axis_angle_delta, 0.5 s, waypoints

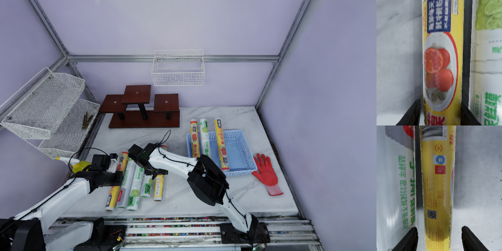R 266 76 50, 23 -5 -97, -1 -100 5, 52. L 236 293 22, 35 0 -94, -1 -100 0, 47. Camera -50 -61 793, 63 -1 -78, -2 -100 0

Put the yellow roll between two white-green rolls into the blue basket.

right position: 1.1 -0.1 -2.7; rotation: 0.98 0.05 0.19 2.3; gripper: 5.3
left gripper: 4.6
